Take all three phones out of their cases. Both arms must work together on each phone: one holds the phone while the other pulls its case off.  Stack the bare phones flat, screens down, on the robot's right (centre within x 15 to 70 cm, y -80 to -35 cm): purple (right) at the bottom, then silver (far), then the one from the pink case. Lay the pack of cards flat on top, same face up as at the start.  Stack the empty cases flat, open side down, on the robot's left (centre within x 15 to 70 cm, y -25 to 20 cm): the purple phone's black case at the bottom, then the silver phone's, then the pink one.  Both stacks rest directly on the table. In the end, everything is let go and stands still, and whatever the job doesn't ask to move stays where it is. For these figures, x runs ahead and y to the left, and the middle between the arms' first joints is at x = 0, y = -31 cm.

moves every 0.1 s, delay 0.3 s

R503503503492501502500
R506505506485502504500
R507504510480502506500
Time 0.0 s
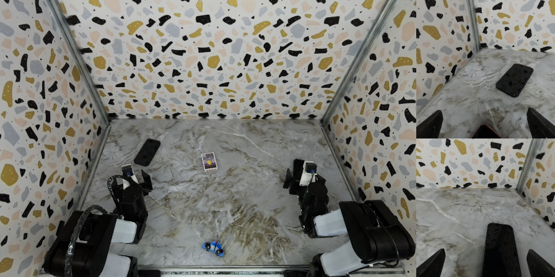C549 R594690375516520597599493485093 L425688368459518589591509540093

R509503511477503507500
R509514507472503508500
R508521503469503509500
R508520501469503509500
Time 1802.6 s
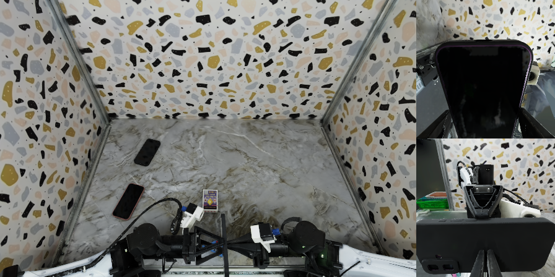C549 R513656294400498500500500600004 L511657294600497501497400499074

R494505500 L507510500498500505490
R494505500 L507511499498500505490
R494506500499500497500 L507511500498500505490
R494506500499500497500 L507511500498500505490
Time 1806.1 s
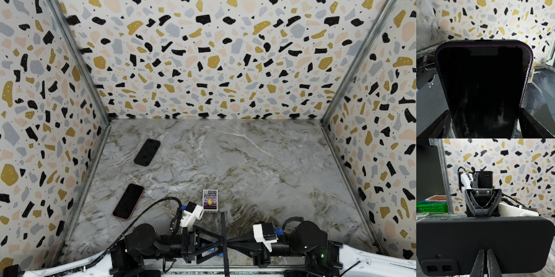C549 R513653294400494500500499600004 L511654294600493501493400498074

R491515500498500493500 L509520500496501509500
R491516500498500493500 L509521500496501509500
R491516500498500493500 L509521499496501509500
R491516500498500492500 L509522499496501509500
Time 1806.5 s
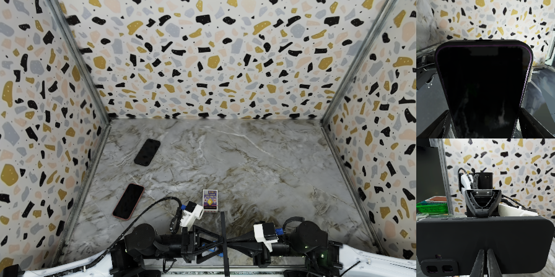C549 R513653294400493500500499600004 L511653294600492501492400497074

R491518500497500492500 L509523500496501510500
R491519500497500491500 L509524499496501510500
R491520500497500491500 L509525499495501511500
R491521500497500491500 L509526500495501511500
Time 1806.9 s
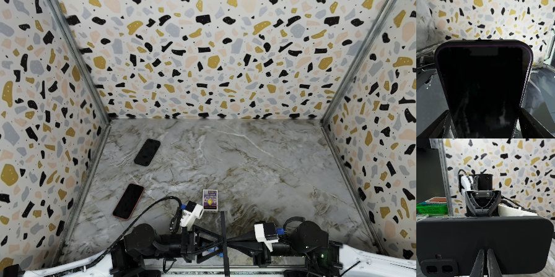C549 R513652294400492500500498600004 L511652294600491501491400497074

R491522500497500491500 L509527499495501512500
R491522500497500490500 L509527499495501512500
R491523500497500490500 L509528499495501512500
R491524499497500489500 L509529499495501513500
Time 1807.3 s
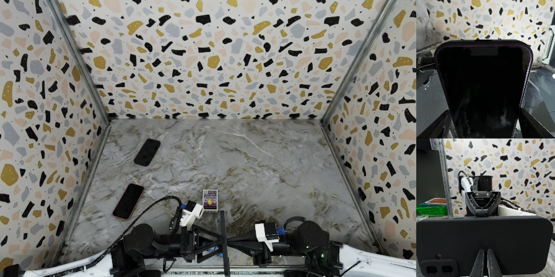C549 R513651294400491500500498600004 L511651294599489501489401496074

R492524499497500489500 L509529499495501513500
R491525499497500489500 L509529499495501513506
R491525499497500489500 L509530499495501513500
R492525499496500489500 L509530499495501513500
R492525499497499489500 L509530499495501513500
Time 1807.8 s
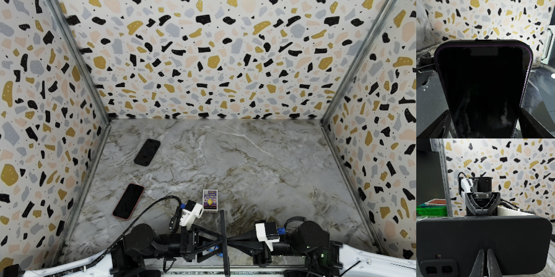C549 R513650294400490500500497600004 L511651295599489502489401496074

R492525499497499489500 L509530499495501513500
R492525499497499489500 L509530499495501513500
R492525499497499489500 L509530499495501513500
R492525499497499489500 L509530499495501513500
R492525499496499489500 L509530499495501513500
R492525499497499489500 L509530498495502513500
R492525499497499489500 L509530499495501513500
R492525499497499489500 L509530498495501513500
R492525499497499489500 L509530499495502513500
R492525499497499489500 L509530499495502513500
R492525499497499489500 L509530498495502513500
R492525499496499489500 L509530499495501513500
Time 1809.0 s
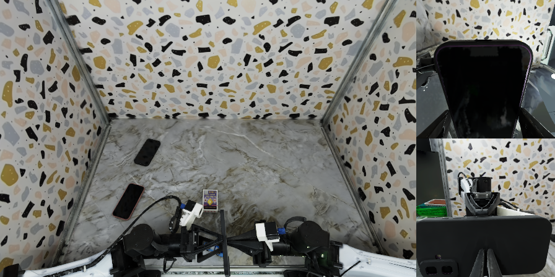C549 R513650294401490500501497600004 L511651295599488502489401496074

R492525499496499489500 L509530499495501513500
R492525499497499489500 L509530498495502513500
R492525499497499489500 L509530498495502513500
R492525498497499489500 L509530498495502513500
R492525498497499489500 L509530498495502513500
R492524498497499489500 L509530498495502513500
R492524498497499489500 L508530498495502513500
R492524498497499489500 L508530498495502513500
R492524498497499489500 L508530498495502513500
R492525498497499489500 L508530498495502513500
R492524498497499489500 L508530498495502513500
